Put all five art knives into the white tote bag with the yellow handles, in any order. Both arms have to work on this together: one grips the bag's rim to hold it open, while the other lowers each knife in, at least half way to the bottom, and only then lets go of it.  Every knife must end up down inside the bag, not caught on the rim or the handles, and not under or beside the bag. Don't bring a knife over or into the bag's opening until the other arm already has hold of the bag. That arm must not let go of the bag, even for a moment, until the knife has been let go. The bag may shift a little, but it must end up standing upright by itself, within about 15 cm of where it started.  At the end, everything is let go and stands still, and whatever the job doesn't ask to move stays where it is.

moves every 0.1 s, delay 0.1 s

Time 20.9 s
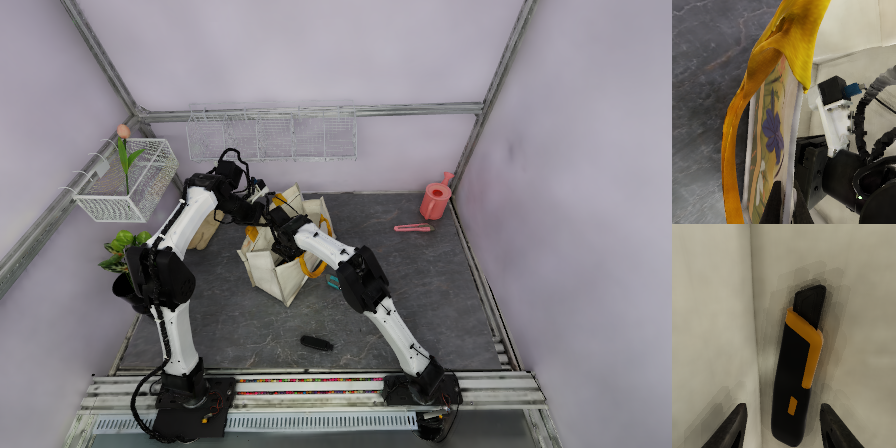C551 R452706382470593524583537458052 L443672391549585519584459466005

R501490498501500500500
R502481498502500500500
R504465496504499500500
R506449496506499500500
R507432497509499500500
R508417500512498501500
R506429500511498501500
R509433497510498500500
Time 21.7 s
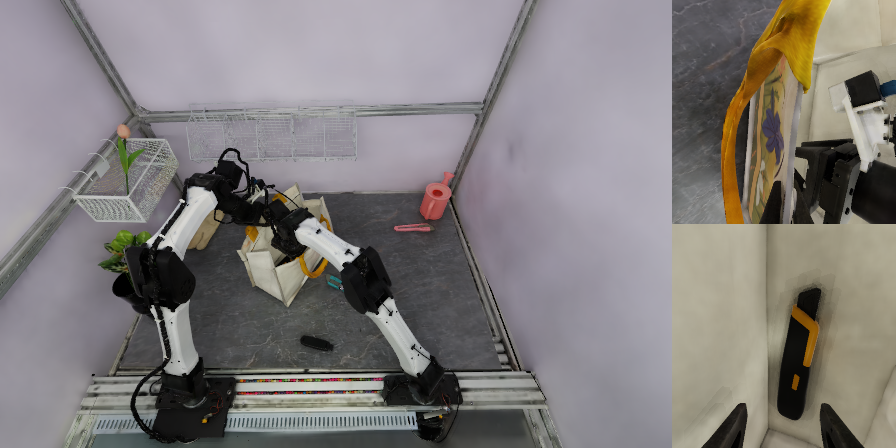C551 R453695382471592527583538459052 L443672391549585519584459466005

R513438495509499498500
R516433494510499498500
R519426495511499499500
R526425492511500500500
R532424490510501501500
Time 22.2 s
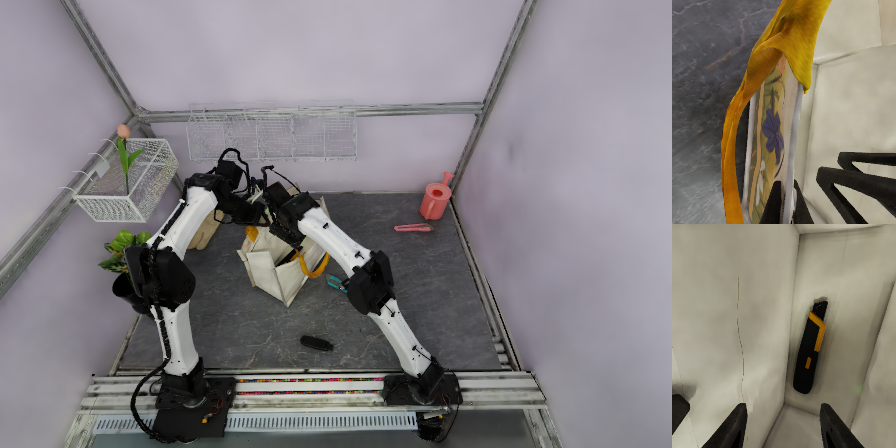C551 R456676382470589535583542463052 L443672391549585519584459466005

R543430487507504500500
R547432486506506501500
R554447486503508499500
R556459485500509498500
R548472485498508498500
